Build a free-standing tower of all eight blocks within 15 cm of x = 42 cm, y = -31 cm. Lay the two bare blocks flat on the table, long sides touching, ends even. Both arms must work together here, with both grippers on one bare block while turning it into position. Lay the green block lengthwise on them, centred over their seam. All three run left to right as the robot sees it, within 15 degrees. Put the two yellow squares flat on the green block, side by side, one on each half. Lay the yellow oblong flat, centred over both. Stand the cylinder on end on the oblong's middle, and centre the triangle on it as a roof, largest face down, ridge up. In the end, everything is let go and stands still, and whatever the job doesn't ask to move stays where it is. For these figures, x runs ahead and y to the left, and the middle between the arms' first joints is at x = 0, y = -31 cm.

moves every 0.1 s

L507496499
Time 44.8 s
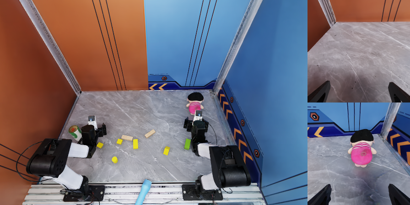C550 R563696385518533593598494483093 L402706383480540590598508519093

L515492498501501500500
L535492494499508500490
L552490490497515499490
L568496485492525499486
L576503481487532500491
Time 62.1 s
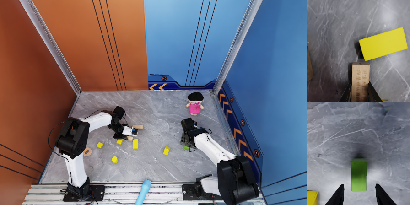C550 R549711350511594533595499470052 L453722363535594493483499401024

L499500500500500501492
L499500500500500501492
L499500500500500501493
L499492501
L499485501
L501470513501497500490
L504455525502494500490
L514455540504490499490
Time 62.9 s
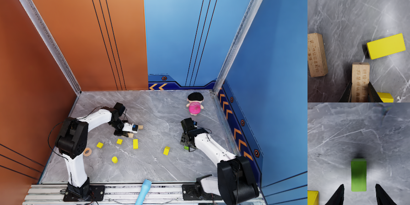C550 R549711350511594533595499470052 L455714368536593496486501401024

L521465545503487498490
L530494527500486499490
L538516509499485499490
L533524495498490500490
L525524496500494500490
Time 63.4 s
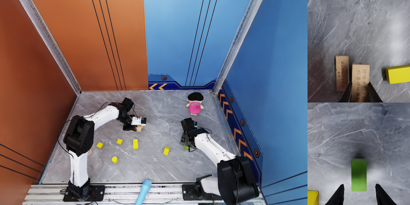C550 R549711350511594533595499470052 L469713374538593501497502400024

L510518502501496500490
L500515505501497501490
L498509505
L498506504501498501490
L497504504
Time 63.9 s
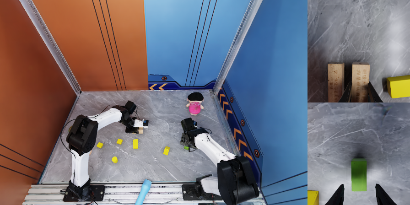C550 R549711350511594533595499470052 L471718373537593500499501400024

L497503504
L498503504
L498503504
L498503504
L498502503
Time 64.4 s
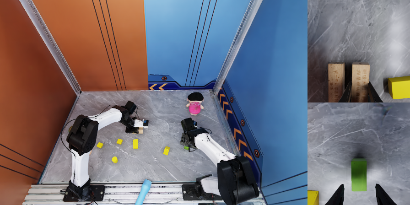C550 R549711350511594533595499470052 L470718373537593501500501400024

L498501502
L499500501
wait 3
L498502501
L497505500499500501490
L497507500
